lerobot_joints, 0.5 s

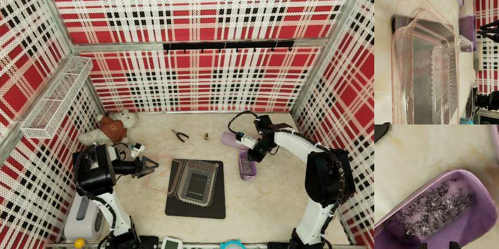R joints 13 107 79 -51 -9 -38, 369 -189 86, 14 19 -97, 79 -62 -1, 19. L joints 22 108 56 -53 65 30, 297 261 89, 23 -89 -40, -10 -43 90, 70. Camera -148 64 899, 66 5 -75, 5 -100 -3
{"right_j1.pos": 13.2, "right_j2.pos": 107.2, "right_j3.pos": 78.5, "right_j4.pos": -51.0, "right_j5.pos": -8.6, "right_j6.pos": -37.7, "right_grip.pos": 20, "left_j1.pos": 22.4, "left_j2.pos": 108.1, "left_j3.pos": 55.6, "left_j4.pos": -53.4, "left_j5.pos": 65.1, "left_j6.pos": 29.5, "left_grip.pos": 75}

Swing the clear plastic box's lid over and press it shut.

{"right_j1.pos": 8.0, "right_j2.pos": 89.6, "right_j3.pos": 70.0, "right_j4.pos": -51.5, "right_j5.pos": -9.7, "right_j6.pos": -25.8, "right_grip.pos": 21, "left_j1.pos": 16.3, "left_j2.pos": 90.7, "left_j3.pos": 62.7, "left_j4.pos": -64.9, "left_j5.pos": 62.4, "left_j6.pos": 15.7, "left_grip.pos": 100}
